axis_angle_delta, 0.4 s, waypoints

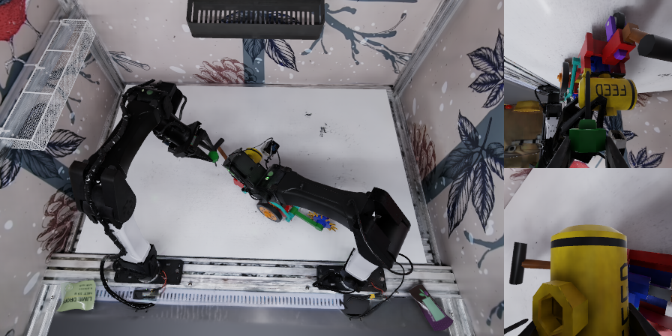R 290 17 131, 62 22 -75, -34 -79 -51, 60. L 301 120 199, -16 -69 -71, 97 -26 3, 29. Camera -100 -22 908, 45 3 -89, 4 -100 -1

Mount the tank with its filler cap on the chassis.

right position: -0.2 -0.7 -0.5; rotation: -0.19 0.10 -0.98 9.9; gripper: 1.9
left position: 0.0 0.0 0.0; rotation: -0.96 0.28 0.06 0.1; gripper: 0.0
